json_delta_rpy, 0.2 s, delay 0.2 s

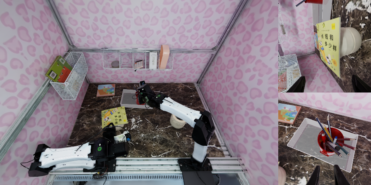R 405 26 211, 71 22 -67, 29 -96 0, 23. L 165 219 182, 87 6 -48, -48 -7 -88, 78. Camera -115 58 880, 64 -1 -77, -1 -100 0

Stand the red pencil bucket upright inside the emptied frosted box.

{"done": true}
